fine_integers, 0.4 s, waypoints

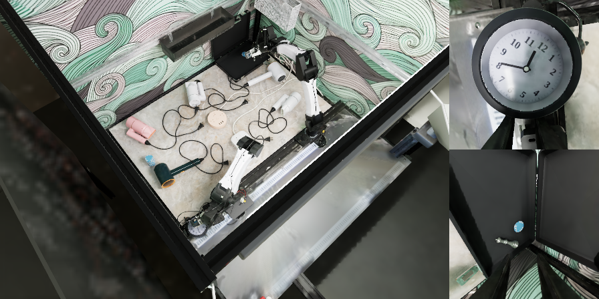R 591 -398 126, 70 1 -71, 71 -4 70, 40. L -21 440 29, 3 31 -95, 99 -14 -1, 27. Camera -303 601 1401, 34 -30 -89, -64 -77 1
59085,-39761,12597,18027,17469,7469,4016,-2080,43957,2880,-21938,-19040,-3445,2661

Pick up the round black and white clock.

54406,-34941,15437,16110,18234,9288,6028,-2056,43954,2829,-22016,-19111,-3395,0
